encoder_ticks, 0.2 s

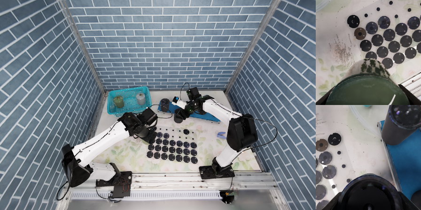R joints 17 95 73 -41 -21 -36, 359 -124 148, 28 47 -84, 85 -52 -1, 69. L joints -52 75 73 -70 -5 -16, 181 99 201, 25 -17 -95, -58 -82 -1, 78. Camera -154 53 883, 63 -3 -78, -6 -100 -1
2246,3124,2878,1581,1810,1642,69,1454,2904,2877,1254,1990,1866,78

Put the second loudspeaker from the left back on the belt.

2193,3228,3034,1501,1736,1525,58,1454,2904,2877,1254,1990,1866,66
